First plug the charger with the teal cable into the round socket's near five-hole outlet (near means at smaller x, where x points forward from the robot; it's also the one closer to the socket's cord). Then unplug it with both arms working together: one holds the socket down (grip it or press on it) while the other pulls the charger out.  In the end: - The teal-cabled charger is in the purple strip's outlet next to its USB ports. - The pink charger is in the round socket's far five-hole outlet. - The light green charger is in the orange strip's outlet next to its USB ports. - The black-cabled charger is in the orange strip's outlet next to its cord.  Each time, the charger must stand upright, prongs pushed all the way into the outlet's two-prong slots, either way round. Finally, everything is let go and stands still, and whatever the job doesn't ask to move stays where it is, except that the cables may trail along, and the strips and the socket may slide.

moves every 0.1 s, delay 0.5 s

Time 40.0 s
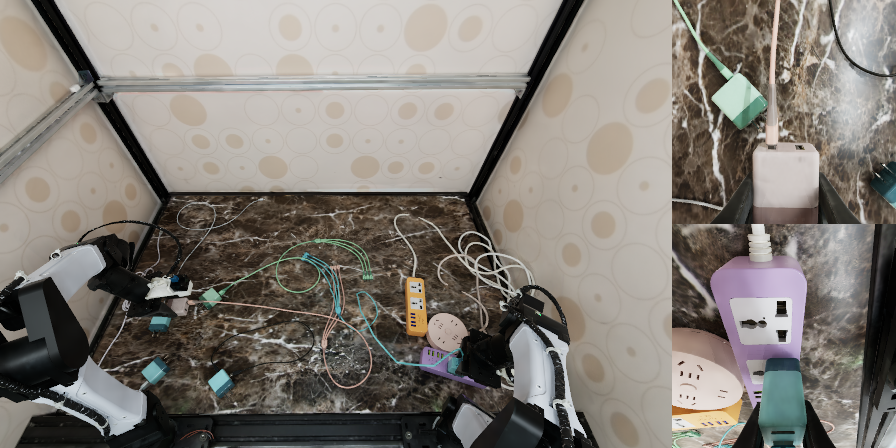C550 R572683296476597508473501404026 L397686330540592503507500400040

R501510501
R501510501
R501510501
R501510501
R501505501501500500506 L504500508503500499490
R501500501 L508498516506500499490
R501500501501500499524 L521495537515499497490
R502500501501500499523 L531491556523497494490
R502501502500500499514 L543488568530497490490
R502500502 L550487571534497486490
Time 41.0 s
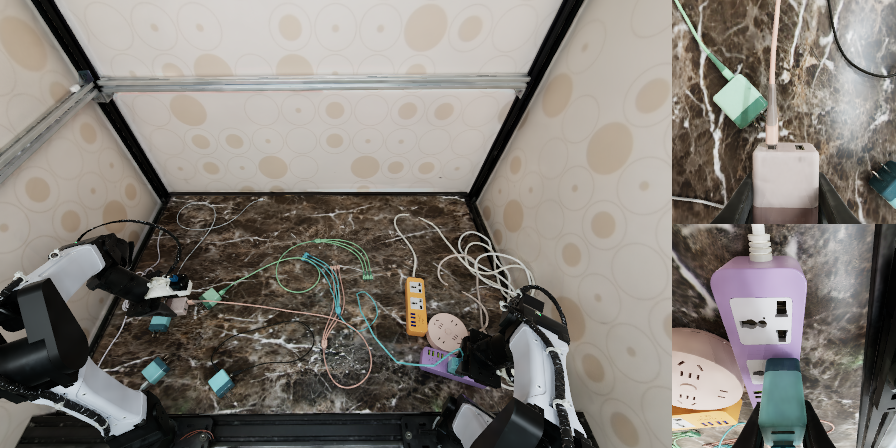C550 R572683296476597508473501404026 L397686330540592503507500400040

R502494502 L560488565535499482490
R502488502 L566488561536501478490
R502471503503500498500 L572482552536505475490
R503456504505500497500 L574475546537508472490
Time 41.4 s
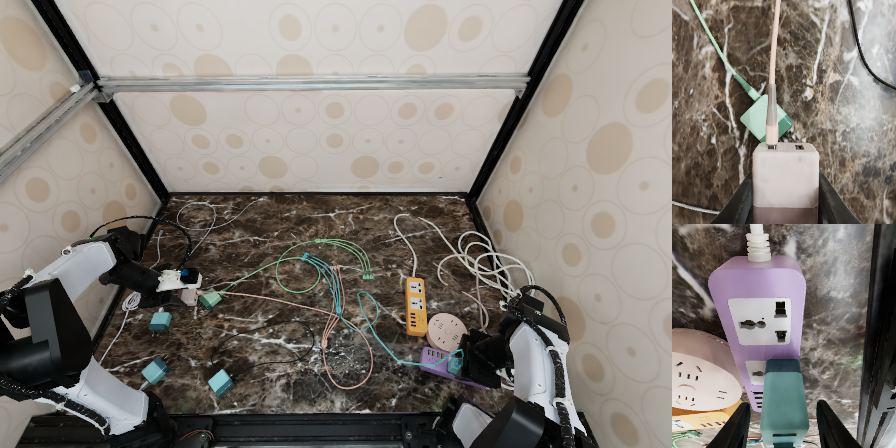C550 R572683296475597507473500404048 L403685339541590513506511401040

R503439503511500492500 L577467532536513470490
R501431500515499489500 L578464519535516469490
R498432504518495488500 L575459502531519470490
R497437509518490488500 L571453490529521470490
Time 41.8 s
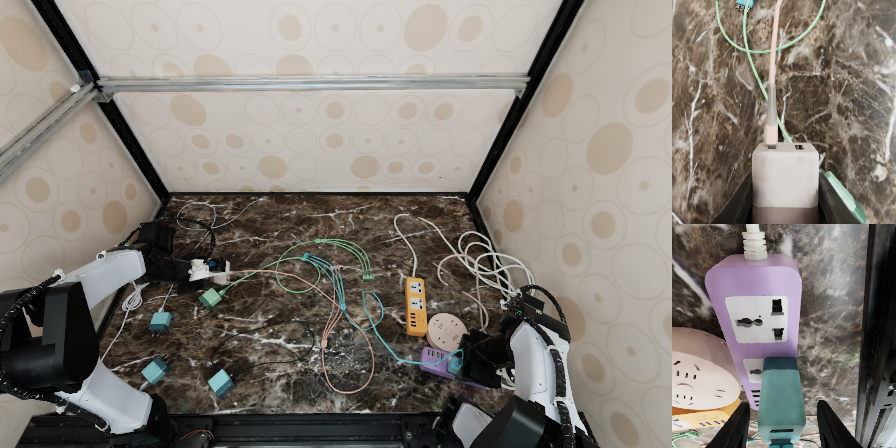C550 R571682296475597507473499404048 L422687354553578534509534406040

R494452525515480489500 L559449484527521474490
R493464538513472490500 L549451481524519477490
R491474550513466490500 L533460484519515482490
R493477559514464490500 L523470487515511486490
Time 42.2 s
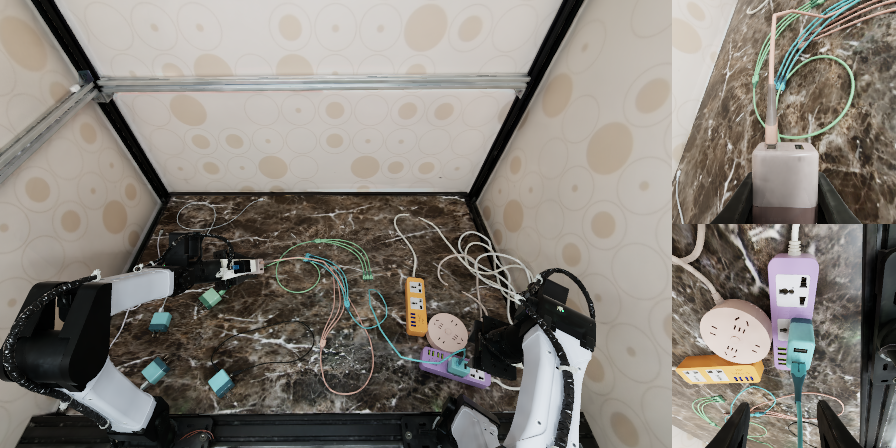C550 R573662298485597521474516405048 L447683360574552544510555417040

R487477566517461489500 L512480492512507491490
R481475569520460489500 L507487494509505494490
R471476570522459490500 L504491495507503496490
R464475570524459491500 L502494495506503497490
